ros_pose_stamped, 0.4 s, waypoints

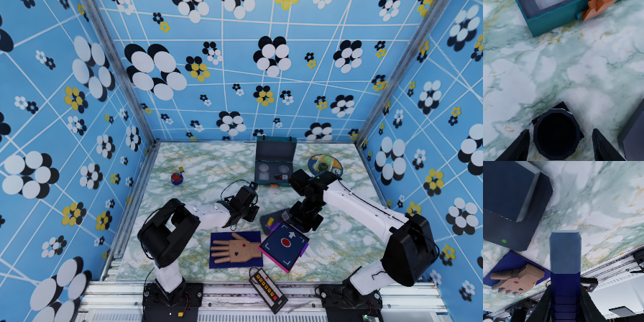R 191 -135 124, -19 15 -97, -66 -75 1, 25. L 326 41 34, 54 -30 -78, -49 -87 -1, 61. Camera -119 67 883, 64 0 -77, 1 -100 0
right_pose: {position: {x: 0.1910, y: -0.1349, z: 0.1245}, orientation: {x: -0.928, y: 0.350, z: 0.117, w: 0.039}}
right_gripper: {position: 0.0249}
left_pose: {position: {x: 0.3260, y: 0.0407, z: 0.0340}, orientation: {x: 0.912, y: -0.243, z: 0.320, w: 0.079}}
left_gripper: {position: 0.0614}

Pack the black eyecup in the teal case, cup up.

right_pose: {position: {x: 0.1914, y: -0.1346, z: 0.1247}, orientation: {x: -0.928, y: 0.350, z: 0.120, w: 0.038}}
right_gripper: {position: 0.0000}
left_pose: {position: {x: 0.3354, y: 0.0364, z: 0.0325}, orientation: {x: 0.911, y: -0.237, z: 0.328, w: 0.086}}
left_gripper: {position: 0.0625}
